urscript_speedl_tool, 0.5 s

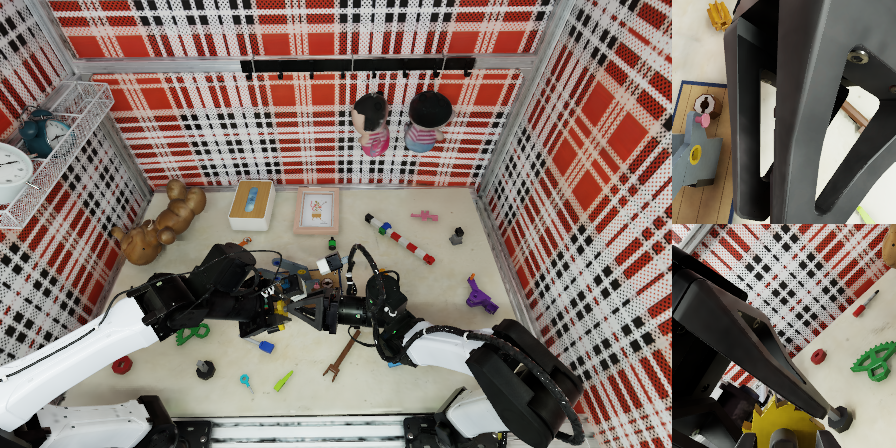R -86 657 332, -100 1 9, 7 70 71, 27. L -111 659 326, 58 76 28, 23 18 -96, 40. Camera 879, 0 77 64, 100 1 0

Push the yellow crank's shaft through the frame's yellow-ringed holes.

speedl(in_tool([0.000, -0.003, 0.001, 0.01, 0.00, -0.01]), a=5) # right
rq_move(193) # right
speedl(in_tool([0.000, 0.000, 0.000, 0.00, 0.00, 0.00]), a=5) # left
rq_move(255) # left
